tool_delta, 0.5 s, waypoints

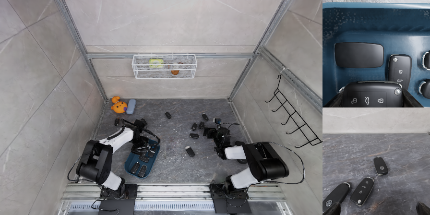R 352 788 496, 1 36 93, 100 -1 -1, 91. L -111 831 344, 26 96 -5, -34 4 -94, 65. Camera 887, 0 76 65, 100 0 0

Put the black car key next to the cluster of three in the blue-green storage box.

R500500500 L501488514507502504477
